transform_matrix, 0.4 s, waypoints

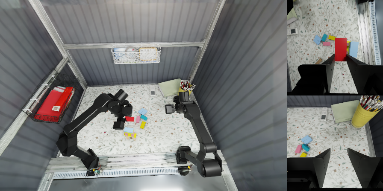R 297 -294 207, 57 2 -82, 3 -100 0, 45. L 214 58 238, 5 -32 -95, -99 13 -10, 26. Camera -129 -53 892, 63 -1 -78, -4 -100 -2
right matrix: 0.820 0.034 0.571 0.297 0.029 -0.999 0.018 -0.294 0.572 0.002 -0.820 0.207; gripper: 0.045
left matrix: -0.157 -0.986 0.054 0.214 -0.939 0.132 -0.317 0.058 0.306 -0.100 -0.947 0.238; gripper: 0.026

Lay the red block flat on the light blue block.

right matrix: 0.821 0.034 0.570 0.297 0.029 -0.999 0.018 -0.294 0.571 0.002 -0.821 0.207; gripper: 0.044
left matrix: -0.211 -0.976 -0.047 0.166 -0.949 0.216 -0.230 0.068 0.234 -0.004 -0.972 0.207; gripper: 0.020
